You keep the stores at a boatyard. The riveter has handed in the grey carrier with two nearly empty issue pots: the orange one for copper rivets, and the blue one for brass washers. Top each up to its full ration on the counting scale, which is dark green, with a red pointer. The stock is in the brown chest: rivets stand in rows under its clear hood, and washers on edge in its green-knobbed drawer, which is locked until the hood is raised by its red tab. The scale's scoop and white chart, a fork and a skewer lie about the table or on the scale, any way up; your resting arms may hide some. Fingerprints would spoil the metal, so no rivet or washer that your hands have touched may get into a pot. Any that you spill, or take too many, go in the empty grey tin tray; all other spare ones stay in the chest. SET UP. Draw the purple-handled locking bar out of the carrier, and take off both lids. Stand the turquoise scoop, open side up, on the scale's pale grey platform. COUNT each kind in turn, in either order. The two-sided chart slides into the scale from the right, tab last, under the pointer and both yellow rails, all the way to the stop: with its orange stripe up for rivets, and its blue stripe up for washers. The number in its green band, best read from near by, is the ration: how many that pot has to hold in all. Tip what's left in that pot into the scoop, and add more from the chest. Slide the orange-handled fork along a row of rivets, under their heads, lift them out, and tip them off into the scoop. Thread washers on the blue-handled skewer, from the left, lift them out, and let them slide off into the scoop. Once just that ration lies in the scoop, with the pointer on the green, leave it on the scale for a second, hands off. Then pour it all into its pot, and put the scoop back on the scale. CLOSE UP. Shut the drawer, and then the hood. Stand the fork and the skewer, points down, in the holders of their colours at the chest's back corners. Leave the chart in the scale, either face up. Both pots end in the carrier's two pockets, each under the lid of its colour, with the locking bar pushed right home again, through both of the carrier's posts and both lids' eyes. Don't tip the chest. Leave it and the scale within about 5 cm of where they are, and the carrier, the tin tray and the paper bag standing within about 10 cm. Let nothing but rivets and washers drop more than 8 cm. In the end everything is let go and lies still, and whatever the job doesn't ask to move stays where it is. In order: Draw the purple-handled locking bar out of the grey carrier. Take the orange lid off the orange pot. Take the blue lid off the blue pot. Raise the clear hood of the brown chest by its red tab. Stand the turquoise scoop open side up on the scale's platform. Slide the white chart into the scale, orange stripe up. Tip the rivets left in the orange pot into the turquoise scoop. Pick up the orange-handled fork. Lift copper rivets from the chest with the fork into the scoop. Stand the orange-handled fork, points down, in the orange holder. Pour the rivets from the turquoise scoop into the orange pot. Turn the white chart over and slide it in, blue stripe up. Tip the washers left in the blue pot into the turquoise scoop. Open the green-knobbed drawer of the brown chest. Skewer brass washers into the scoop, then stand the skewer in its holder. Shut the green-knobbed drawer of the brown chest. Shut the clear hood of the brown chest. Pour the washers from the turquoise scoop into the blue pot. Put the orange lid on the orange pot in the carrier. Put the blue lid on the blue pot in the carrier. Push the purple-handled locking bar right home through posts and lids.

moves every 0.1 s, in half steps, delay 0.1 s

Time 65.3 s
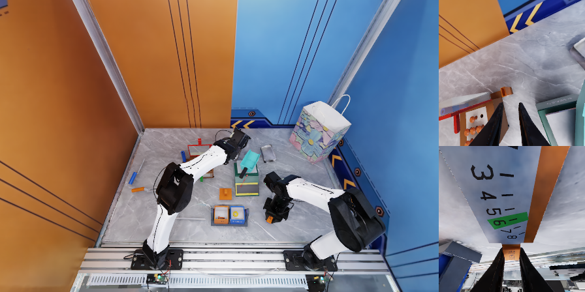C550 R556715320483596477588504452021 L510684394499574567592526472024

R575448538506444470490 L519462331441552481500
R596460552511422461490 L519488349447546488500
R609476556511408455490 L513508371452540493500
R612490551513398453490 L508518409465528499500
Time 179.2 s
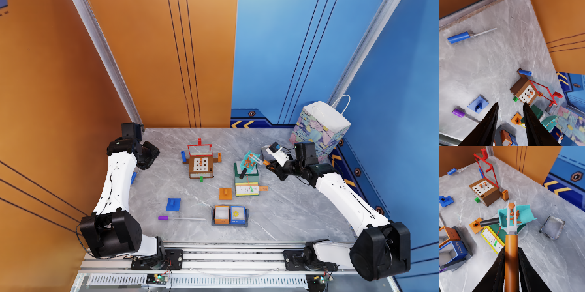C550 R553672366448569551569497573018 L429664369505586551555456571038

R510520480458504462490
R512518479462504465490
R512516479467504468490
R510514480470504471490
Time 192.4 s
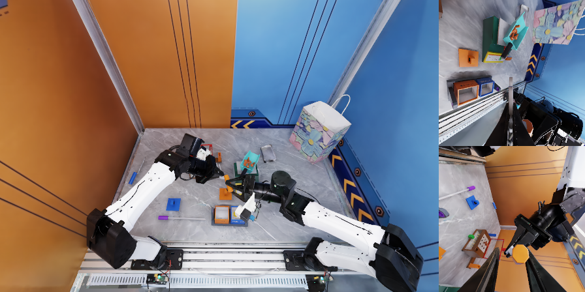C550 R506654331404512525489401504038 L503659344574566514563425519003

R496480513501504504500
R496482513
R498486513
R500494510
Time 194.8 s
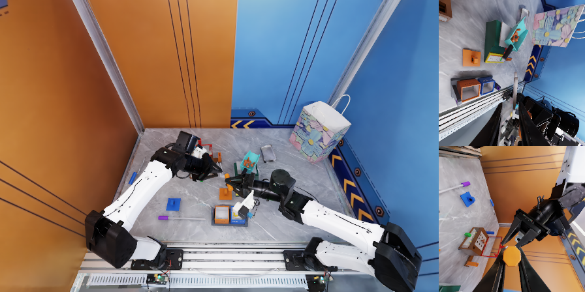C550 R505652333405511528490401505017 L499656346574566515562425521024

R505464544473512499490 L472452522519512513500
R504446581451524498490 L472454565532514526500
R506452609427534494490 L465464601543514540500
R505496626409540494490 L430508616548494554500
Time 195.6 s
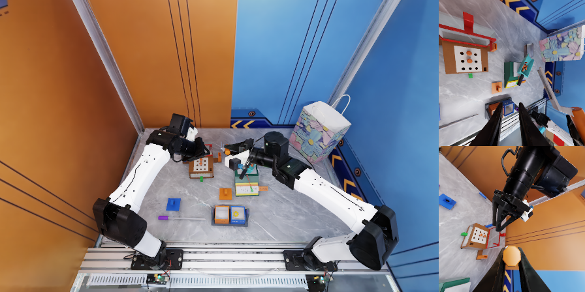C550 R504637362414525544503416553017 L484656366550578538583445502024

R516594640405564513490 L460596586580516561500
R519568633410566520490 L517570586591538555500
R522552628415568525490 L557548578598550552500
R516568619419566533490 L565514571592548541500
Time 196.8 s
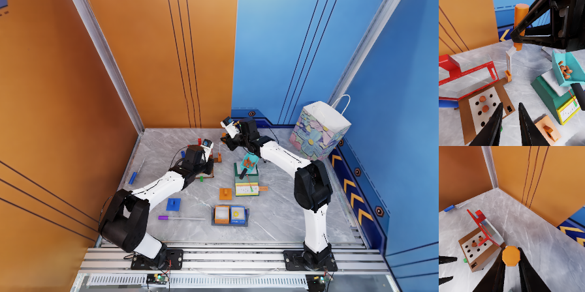C550 R502670407435550558566500575017 L489682380539557572589498454024

R506532507 L493504506
R507534505 L496506501
R507536505495502495490 L498504500
R507534503495502495490
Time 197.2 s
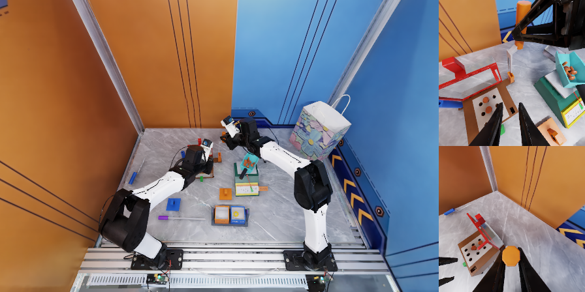C550 R502670407435548559567500574017 L488682381537557574589500455024

R507528503
R504518501
R502506502
hold
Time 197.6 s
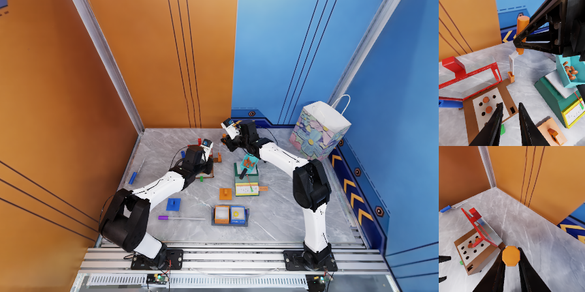C550 R503674407437551558568501573017 L488682381537557574589500455024

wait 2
R500510502
R503522504502500502490
R502522502
R502518502
R498504502
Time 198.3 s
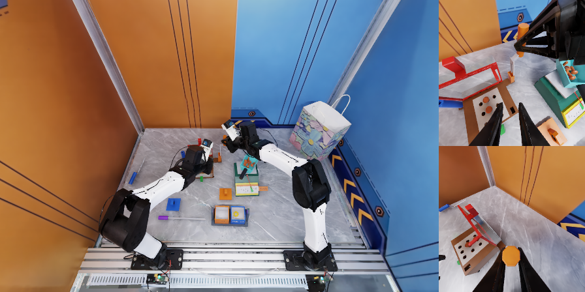C550 R504677408437551558568501573017 L488682381537557574589500455024

hold
hold
hold
hold
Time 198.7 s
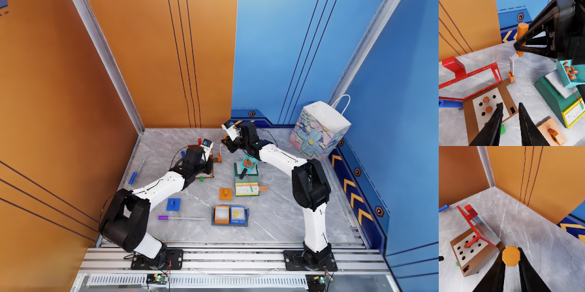C550 R504676408437550559568501573017 L488682381537557574589500455024

hold
hold
hold
hold
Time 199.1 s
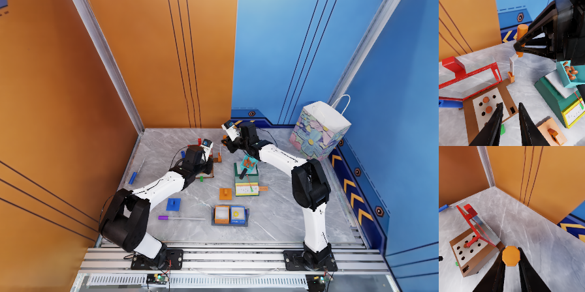C550 R504677408436550559568501573017 L488682381537557574589500455024

hold
R498498498
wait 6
R498504498
R497508496
R498510498
R496514501
R495516503
R493518504500498500490
R496522501
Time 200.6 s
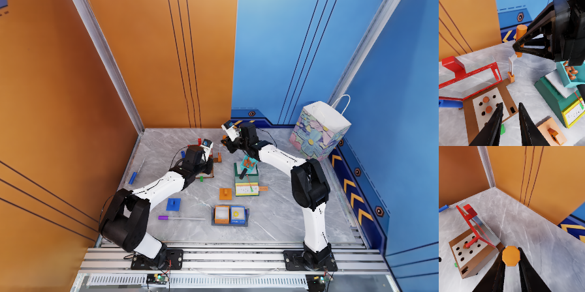C550 R503678408435549559568501574018 L488682380537557573589500455024

R498526498
R500520498
R500510500
hold
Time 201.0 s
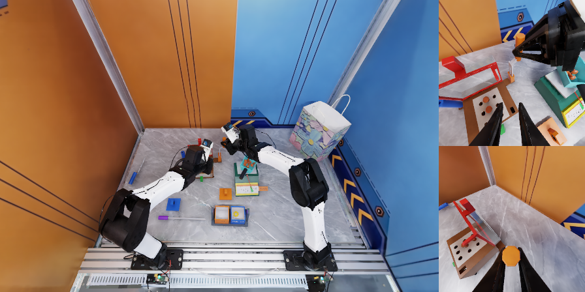C550 R503681408435550558567501574018 L488682380537557573589500455024

hold
hold
R500516500
R500530502
R500544502
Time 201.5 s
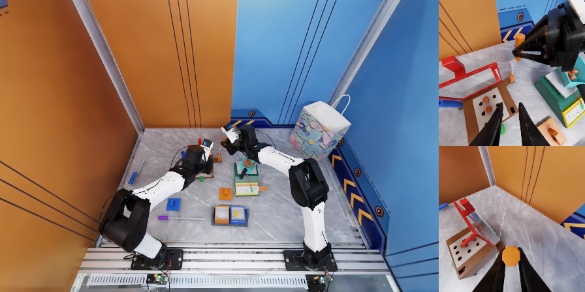C550 R503682408435549558567501574017 L488682380537557573589500455024

R501546504
R501542504
R503538504
R501524504
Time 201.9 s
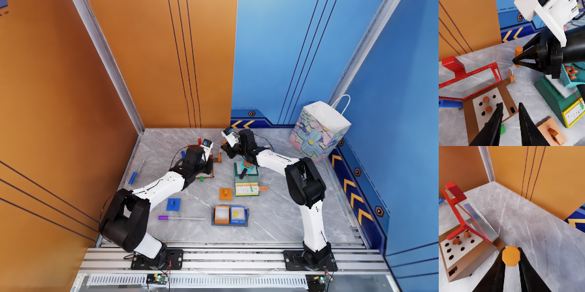C550 R503690408435550558567501574018 L488682380537557573589500455024

R501512504
hold
hold
hold
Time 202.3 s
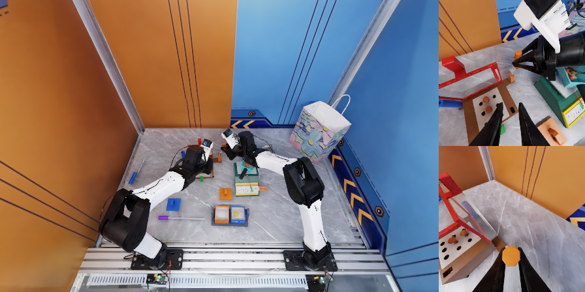C550 R503691408435550558567501574018 L488682380537557573589500455024

R500502502502502498522 L474496503498494500500
R502500502502502498522 L446492507498486500500
R522488485502502498518 L402484510496474501500
R539478470 L369472510496466501500
R549450441496510499500 L361462508496464501500
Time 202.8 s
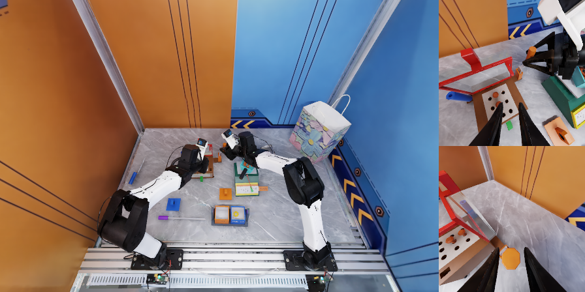C550 R504694407436551558568500574038 L479683382530560574593500463024

R549398427498520502500 L364460505496466501500
R544362414498550502505 L394470501494472501500
R539364402494576501505 L421470502496480501500
R533414391489594498500 L458464502502490500500
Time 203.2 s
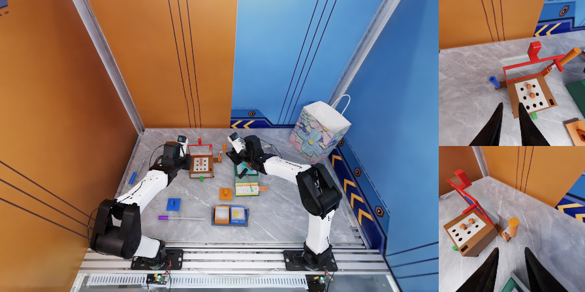C550 R512684396445553565577500564041 L458681383515564576598500481024

R546470395485606497500 L480462504506496499500
R581506404487618495500 L493460504508498498500
R604510410492624491500 L497460507510498498500
R609496413502618491500 L497458507510498500500
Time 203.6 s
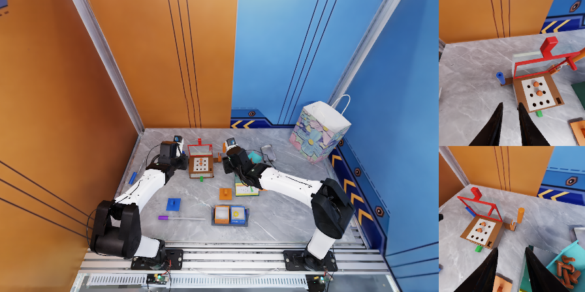C550 R510678378476557579596502528042 L455682383512566574599500484024

R600480419511610494500 L498458509512498500500
R580494431516596497500 L498462509510500498500
R569528437515586493500 L497476507508500498500
R560550441512572489500 L499492504
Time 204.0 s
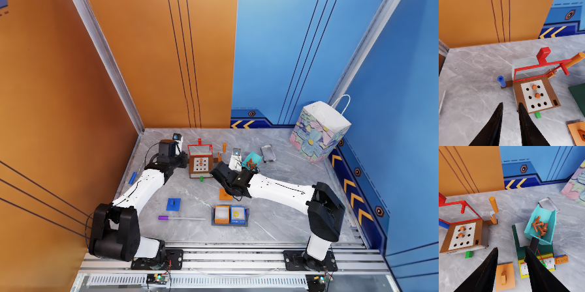C550 R517678366515556581598502481042 L455677383513563577599500484024

R549548447514562489500 L498502500
R544514465515544493500
R539484480513528493500
R537466491511516494500
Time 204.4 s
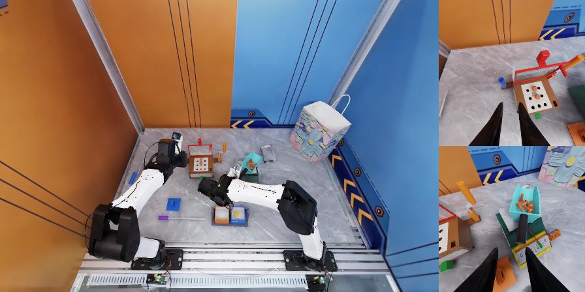C550 R519690359537555575590501456042 L455677384513562577599500484024

R526462497511508492500
R524466497508504490500
R522468498506504489500 L500504498
R520472496504502491500 L500506498
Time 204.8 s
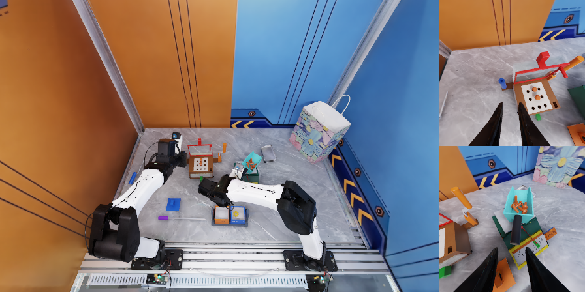C550 R521689359540552575588503452042 L454676384513561578599500484024

R516476497502502491500 L500506498
R513484495501500494500 L499506496
R507488496 L499506496
R504492497 L500504498
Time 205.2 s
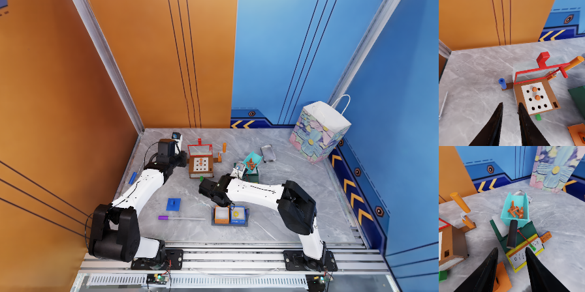C550 R523687359543549576587500451042 L454676384513561578599500484024

R502494498
R500496500
hold
hold
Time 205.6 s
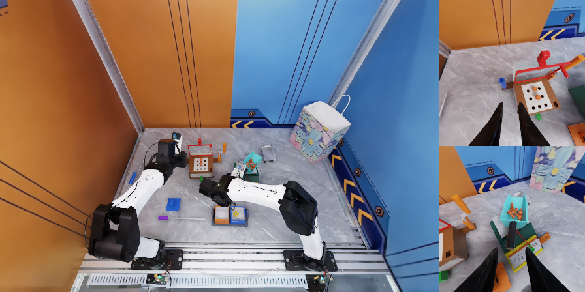C550 R523685358542549576587501451042 L454677384513562578599500484024

R500504498
R500504500
R500504500
R500504500
R498504498
R500504498
R500504500
R500504500
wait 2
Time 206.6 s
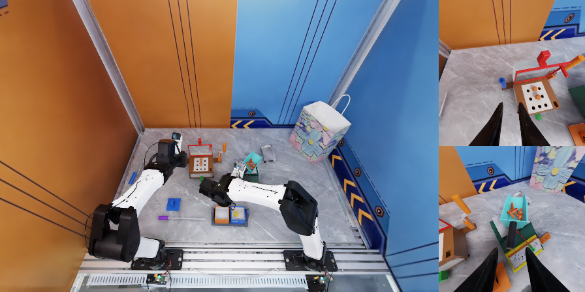C550 R523685358542549576587501451042 L454677384513562578599500484024

R495482497496510501500
R491462496494522501500
R493488504496526501500
R509542506496526491500
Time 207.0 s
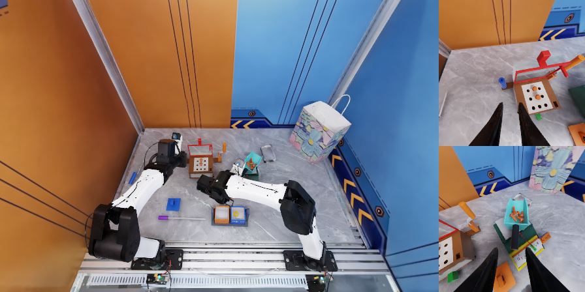C550 R520679360543550575585506448042 L454677384513562578599500484024

R526566497491518484500
R518554496491512487500
R512524498495508495500
R510516498497506496500
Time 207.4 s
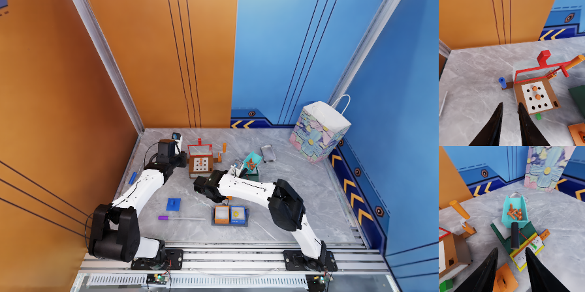C550 R521684360550549572581502442042 L454677384512562578599500484024

R508516498495504495500
R508516498495504495500
R506516501495504495500
R504514499495502497500
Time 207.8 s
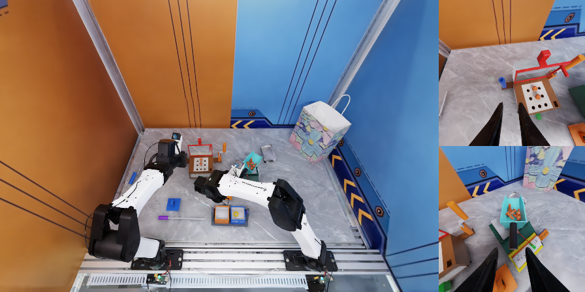C550 R522684359551549571581501441042 L454677384512562577599500484024

R500510500
hold
hold
hold
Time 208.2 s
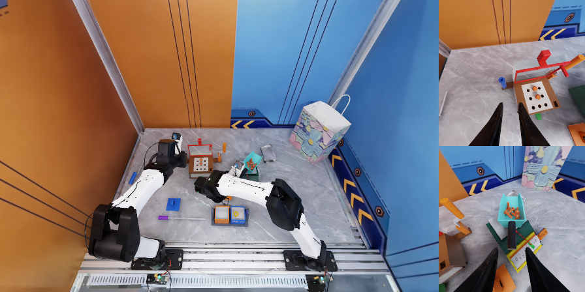C550 R522686359552550569580500440042 L454677384512562577599500484024

R504506509
R512512520
R518518527
R520520531
R517514531
R512508530505496503500
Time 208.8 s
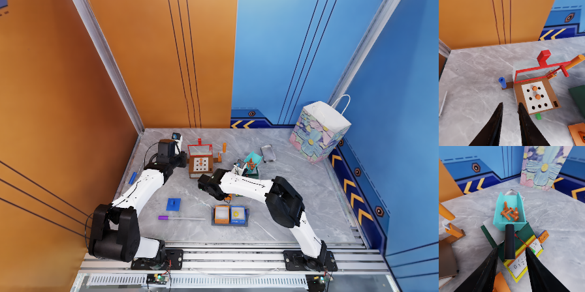C550 R526690363554550567579497439042 L454677384512562577599500484024

R510504529507496505500
R510498531509496504500
R510494531509496506500
R510490531509496506500
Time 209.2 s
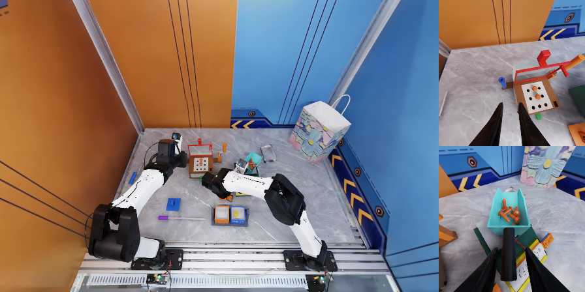C550 R529696366555551567579495439042 L454677384512562577599500484024

R505480524511496506500
R502472522511498506500
R502472522514500507500
R502472522514502507500
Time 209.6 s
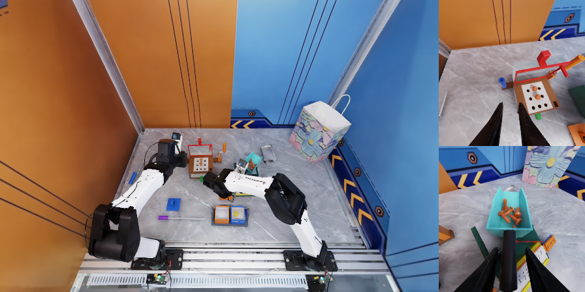C550 R529697367554551567580493441042 L454677384512562578599500484024

R502472520514502509500
R502472520514502509500
R502472520514502509460
R502476512511500504460
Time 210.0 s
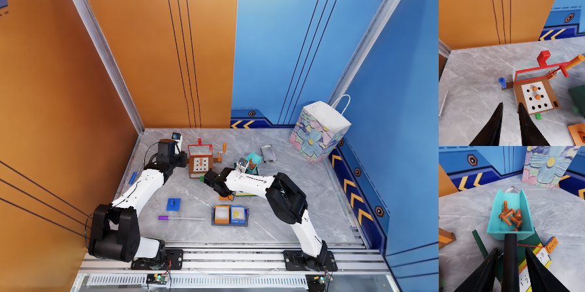C550 R530696370553551567579497439021 L454677384513562578599500484024

R496480501506496501479
R495486497504496499484
R496490499504498499484
R498492500504498499484
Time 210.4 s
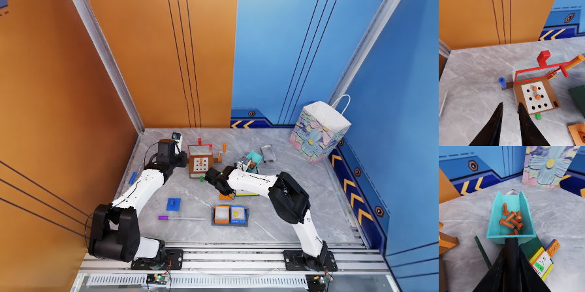C550 R530695370553550568580499439017 L454677384513562578599500484024

R500494500
R500494498
R500496498
hold
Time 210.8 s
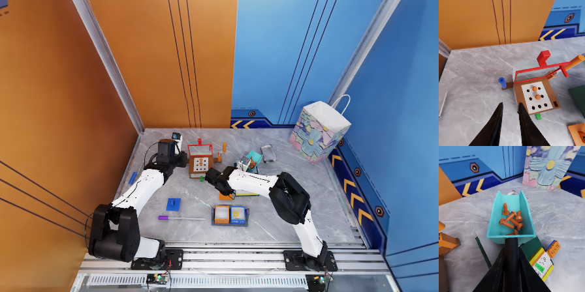C550 R530694370552550569580500440017 L454677384513562578599500484024

hold
hold
hold
hold
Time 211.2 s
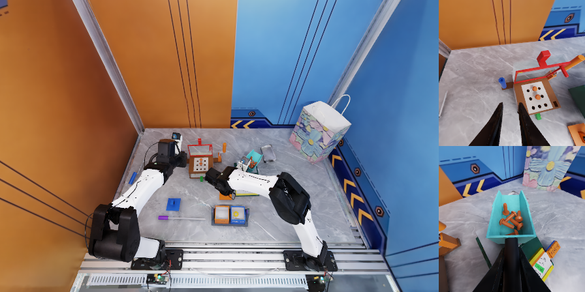C550 R530694370552549570580500440017 L454677384513562578599500484024

hold
R500476500
R500454500
R496440493
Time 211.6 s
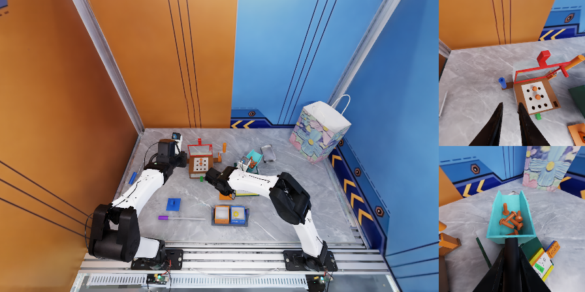C550 R531693370552549570580500440017 L454677384513562578599500484024

R492432489498496500490
R488448470496492499490
R487466454495488497490
R480482420491480498490
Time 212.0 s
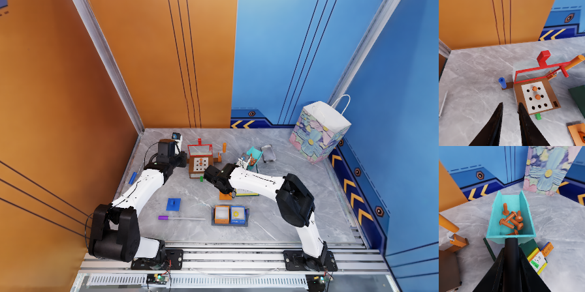C550 R529685368550549572582501442017 L454677384513562578599500484024

R477494395489472496490
R473502375489468496490
R470506369491466498490
R470512369492466500490
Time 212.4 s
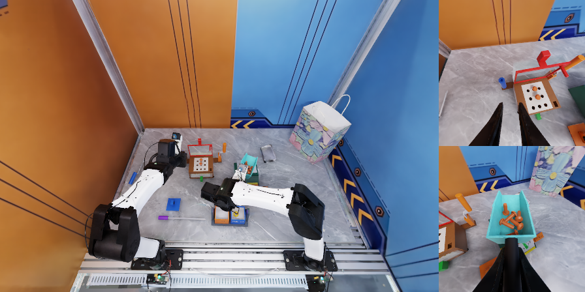C550 R524682351538549578591497458017 L454677384513562578599500484024

R474516369492468500490
R476516370491468498490
R480514369493468497490
R486514368493466495490
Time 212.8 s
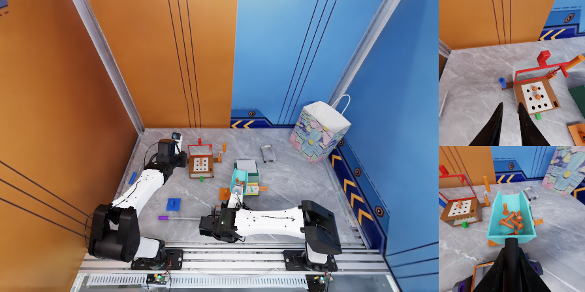C550 R517682329519550585598496480017 L454677384513562578599500484024

R490514367493466493490
R492516369491466496490
R494518371491466498490
R497524376490468500490
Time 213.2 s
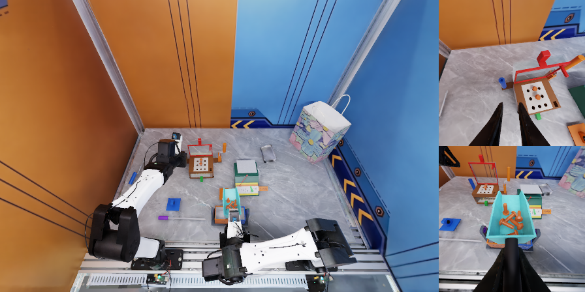C550 R512683306497550586600496505017 L454677384513562578599500484024

R495528383489468504490
R498540431478482500490
R499550474467494497490
R500542502471504496490
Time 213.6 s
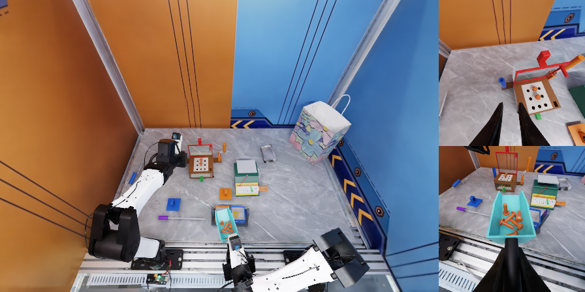C550 R510686288479554581597500525017 L454677384513562578599500484024

R499530504478504494490
R497522495487500495490
R501518496491500494490
R503516495493500493490
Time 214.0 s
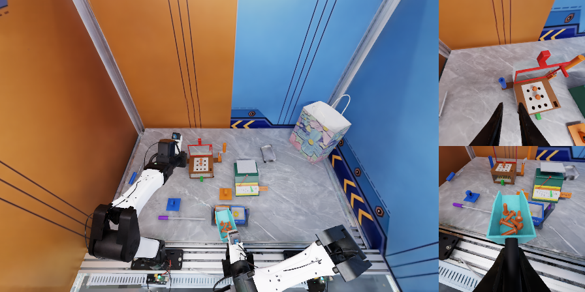C550 R509689289480561577597502524017 L454677384513562578599500484024

R504514497494502493490
R504510497497502495490
R502508500
R502506500
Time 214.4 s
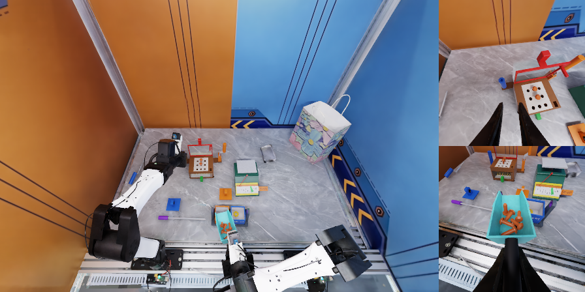C550 R510690288481563575597501524017 L454677384513562578599500484024

R500504502
R500504502
hold
hold
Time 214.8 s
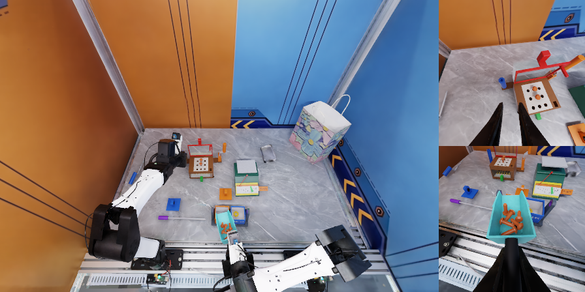C550 R510691288482563575597500524017 L454677384513562578599500484024

hold
R498496500
R498496500
hold
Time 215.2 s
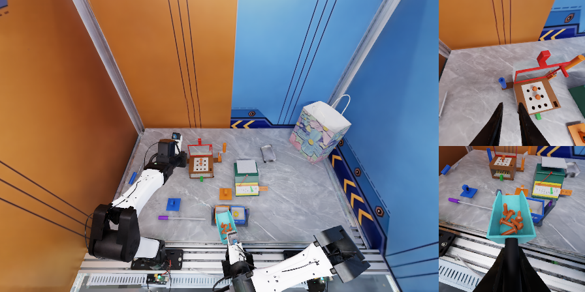C550 R510691288482563575597499524017 L454677384513562578599500484024

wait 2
R500510500498502500490
R500520500
R500522502494502499490
R500522502487502498490
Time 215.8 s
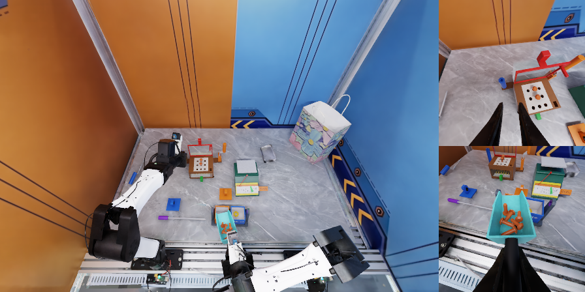C550 R510692289483563575597499523017 L454677384513562578599500484024

R500514502483502497490
R502506502479500496490
R500496500476498495490
R497486496475496497490
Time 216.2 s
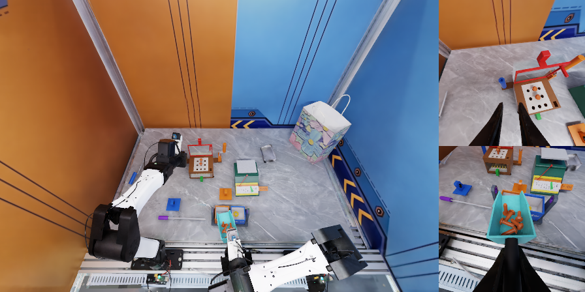C550 R511694290488569571598497519017 L454677384513562578599500484024

R493476495473496499490
R495472495474494501490
R499474494473494499490
R501476496473494497490
